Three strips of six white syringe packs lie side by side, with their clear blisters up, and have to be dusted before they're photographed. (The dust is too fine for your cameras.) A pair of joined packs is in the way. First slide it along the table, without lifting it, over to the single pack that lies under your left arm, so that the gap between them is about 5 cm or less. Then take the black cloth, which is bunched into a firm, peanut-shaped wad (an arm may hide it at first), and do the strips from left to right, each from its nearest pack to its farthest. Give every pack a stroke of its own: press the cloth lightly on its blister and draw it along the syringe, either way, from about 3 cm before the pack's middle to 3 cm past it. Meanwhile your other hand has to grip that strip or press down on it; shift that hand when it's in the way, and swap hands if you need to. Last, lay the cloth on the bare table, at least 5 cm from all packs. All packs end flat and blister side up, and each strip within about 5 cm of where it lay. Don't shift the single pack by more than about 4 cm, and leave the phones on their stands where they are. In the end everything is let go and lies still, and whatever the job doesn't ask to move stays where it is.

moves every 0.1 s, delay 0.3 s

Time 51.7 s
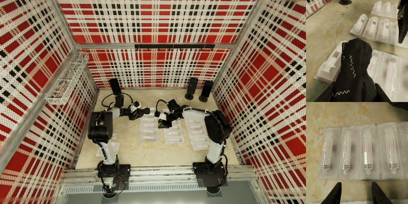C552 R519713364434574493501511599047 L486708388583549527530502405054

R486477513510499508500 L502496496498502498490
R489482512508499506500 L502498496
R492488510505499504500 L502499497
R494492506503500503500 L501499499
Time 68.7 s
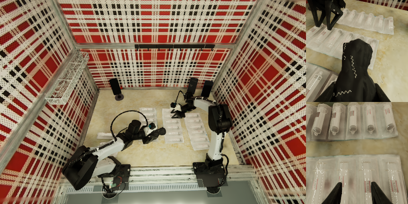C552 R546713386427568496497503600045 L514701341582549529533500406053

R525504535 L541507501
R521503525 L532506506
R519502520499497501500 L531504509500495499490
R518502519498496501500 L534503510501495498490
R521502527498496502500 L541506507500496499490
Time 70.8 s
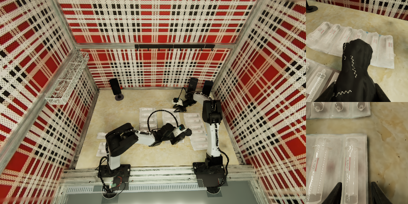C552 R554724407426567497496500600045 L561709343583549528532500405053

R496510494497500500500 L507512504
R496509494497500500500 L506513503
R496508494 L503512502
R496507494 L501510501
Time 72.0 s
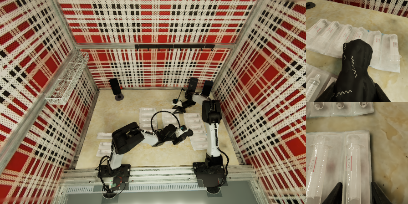C552 R553727406426567495496503600045 L564713344582550529533500406053

hold
hold
hold
hold
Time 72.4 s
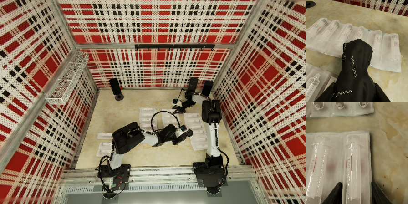C552 R553727406426567495496503600045 L564713344582549529533500406053

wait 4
L499501499500500501506
L498501499500499501500
L498501499
L498501499
L498501500
L498501500
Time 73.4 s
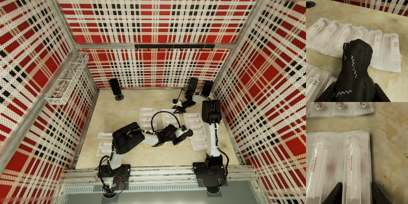C552 R553727406426567495496503600045 L564713344582549529534500406053

L498501499
L498501499
L498501499
hold
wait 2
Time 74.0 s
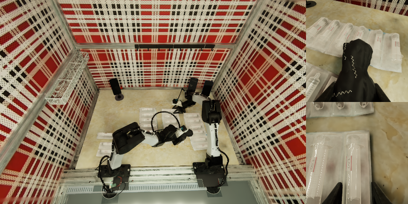C552 R553727406426567495496503600045 L564714344582550530534500406053

R500500500500500499480 L500507500
R500501500500500500480 L500515500
R501501500500500499487 L500517499
R501501500500500499487 L500517499
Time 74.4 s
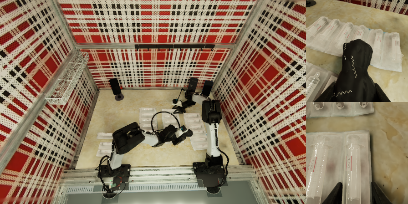C552 R553727406426567496496502600040 L564714344581550530534500406053

R501501500500500499487 L486508497
L472505494
L459504493
L453504492
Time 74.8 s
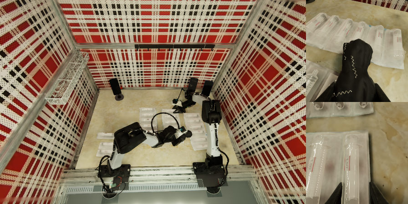C552 R553727406426567496496503600040 L563717343582549530534500406053

L457504496
L457505498
L457506499
L460506499
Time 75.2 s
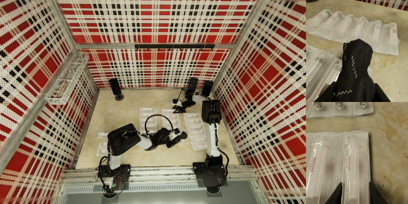C552 R553727406426567496496503600040 L550716340582549530535499406053

L476495509
L491483519500503502500
L501476524500503502500
L516476529501503500500
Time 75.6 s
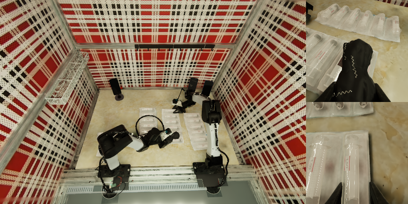C552 R553727406426567496496503600040 L538716341582549531536499407053

L528483528501504500500
L534493528501504500500
L526503521499504502500
L527508514499503502500
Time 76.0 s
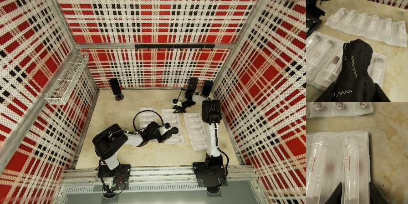C552 R553727406426567496496503600040 L541709349582548532537499407053

L533507510
L544507510
L534504507
L530512503
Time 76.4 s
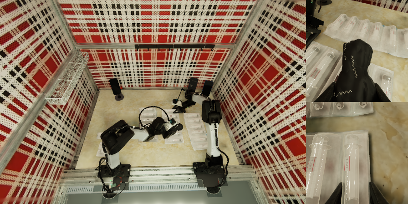C552 R553727406426567495496503600040 L549711355581550530536499407053

L528519503
L524517505
L516510504
L505510502
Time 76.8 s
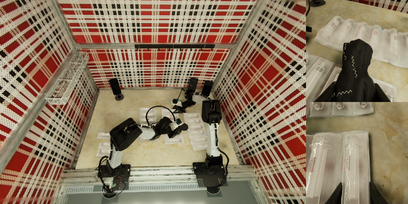C552 R553727406426567495496503600040 L559716356581552528534499406053

L488508500
L473506497
L459505495
L452504494
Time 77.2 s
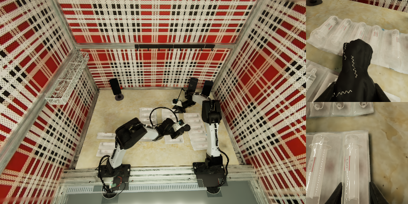C552 R553727406426567495496502600040 L562717356582549529534500406053

L454504497
L456505498
L456506498
L460506498501503502500
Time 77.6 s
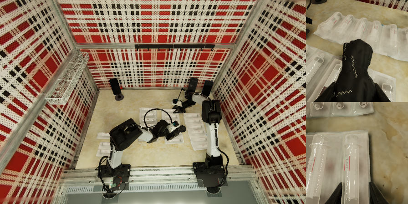C552 R553727406426567495496502600040 L550716353582549530536498407053

L475495508501503502500
L490484518501503502500
L500476523500503501500
L515476529501503500500
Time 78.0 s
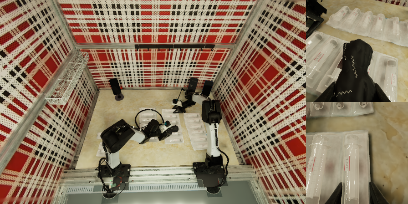C552 R553727406426567495496502600040 L538716354582549531536499407053

L526480529502504499500
L534489529501504500500
L526503521499504501500
L528511512498503502500
